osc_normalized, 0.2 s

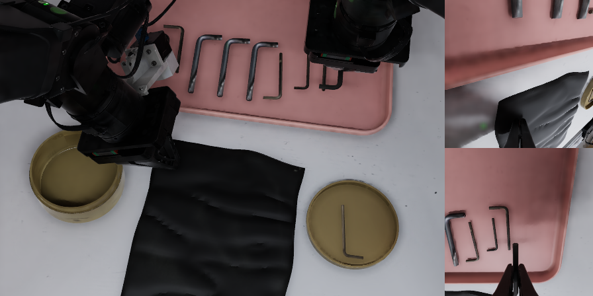R 422 -153 65, 17 -1 -99, -14 -99 -2, 4. L 322 39 18, -10 -51 -85, -15 -84 52, 0. Camera 3 1 701, 44 -3 -90, -1 -100 3

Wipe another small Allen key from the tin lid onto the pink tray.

[0.004, -0.016, -0.047, -0.001, 0.013, 0.009, 1.00, 0.000, 0.000, 0.000, 0.000, 0.000, 0.000, 1.00]
